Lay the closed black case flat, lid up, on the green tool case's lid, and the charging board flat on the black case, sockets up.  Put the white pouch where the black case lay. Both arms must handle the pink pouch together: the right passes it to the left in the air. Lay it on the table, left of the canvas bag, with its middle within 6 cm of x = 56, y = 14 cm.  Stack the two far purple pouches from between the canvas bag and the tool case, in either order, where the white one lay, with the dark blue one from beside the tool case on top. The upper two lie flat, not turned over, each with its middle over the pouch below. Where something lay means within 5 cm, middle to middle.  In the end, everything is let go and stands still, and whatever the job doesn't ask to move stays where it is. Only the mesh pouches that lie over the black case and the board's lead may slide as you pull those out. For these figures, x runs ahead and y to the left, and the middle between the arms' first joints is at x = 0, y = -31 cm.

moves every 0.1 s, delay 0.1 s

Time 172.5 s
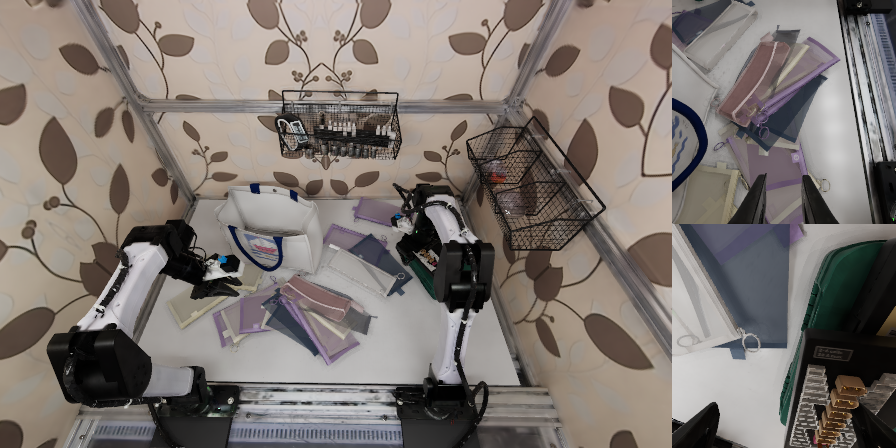C551 R559698376502600492577504564092 L439672336567575498498500400025

R425497498508482502500
R426503500508482503500
R436512501507485503500
R444521503506487503500
R467526506504493502500
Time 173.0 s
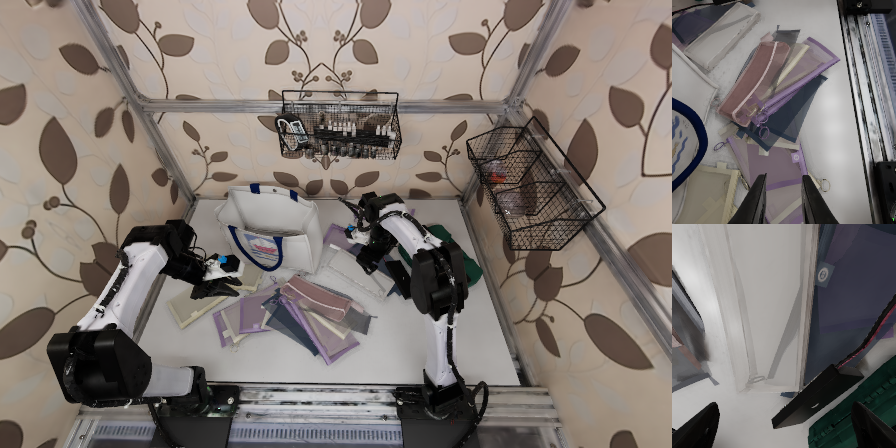C551 R530703372502600497557502582092 L439672336567575498498500400025

R483526508503498502500
R494513510504501503500
R496501511505501503500
R497494512505501503500
R497493510504501503500
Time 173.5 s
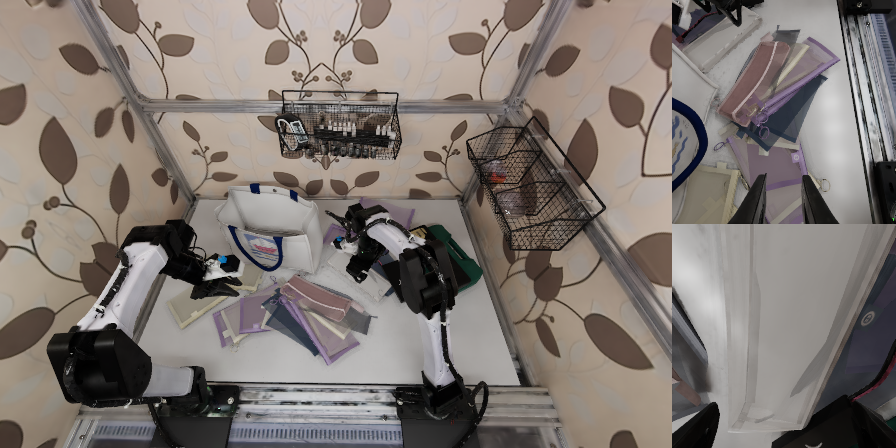C551 R526711372502600496555502584092 L439672336567575498498500400025

R498493508504501502500
R498493508503501502500
R498493507503501502500
R498493506502500502500
R498493505
